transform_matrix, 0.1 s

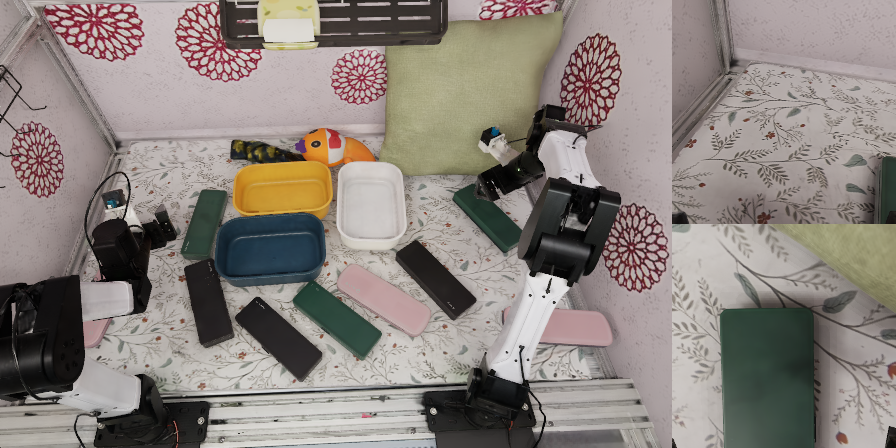R 471 -434 101, 34 17 -92, 45 -89 1, 93. L 399 376 127, 94 22 -27, 24 -97 3, 93. Camera -139 -30 838, 57 -2 -82, -4 -100 0
right matrix: 0.822 0.454 0.345 0.471 0.422 -0.891 0.165 -0.434 0.382 0.010 -0.924 0.101; gripper: 0.093
left matrix: 0.252 0.239 0.938 0.399 0.091 -0.971 0.223 0.376 0.963 0.029 -0.266 0.127; gripper: 0.093

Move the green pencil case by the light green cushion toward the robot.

right matrix: 0.831 0.455 0.321 0.467 0.421 -0.890 0.174 -0.433 0.365 -0.010 -0.931 0.097
